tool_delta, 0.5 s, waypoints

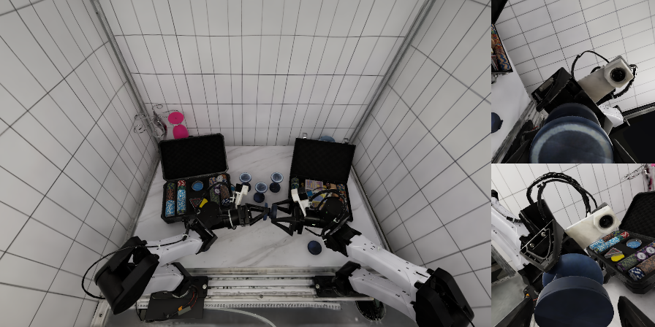R 107 636 307, -99 2 16, 15 36 92, 74. L 68 635 311, 98 -10 15, -4 -95 -32, 61. Camera 892, 0 77 64, 100 0 0

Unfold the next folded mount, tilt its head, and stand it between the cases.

R501500500500500500443 L502500496500500500459
